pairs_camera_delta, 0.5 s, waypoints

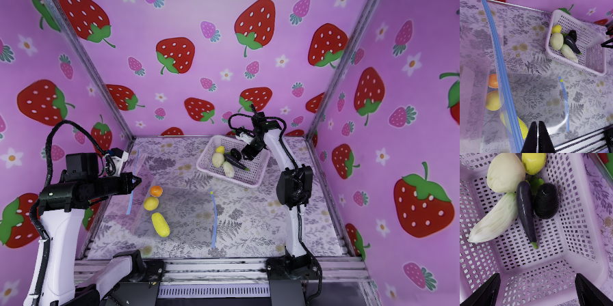R 100 -3 936, -24 38 89, 63 -64 44, 80. L -327 99 669, 35 -1 94, 93 -12 -35, 3. Camera 900, 0 -63 -78

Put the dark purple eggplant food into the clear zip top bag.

R: position x=-5 y=+12 z=+3 rotation rx=-3.3 ry=-1.5 rz=-0.2 grip=+1 | L: position x=+0 y=+0 z=+0 rotation rx=+0.1 ry=-0.1 rz=+0.0 grip=-3
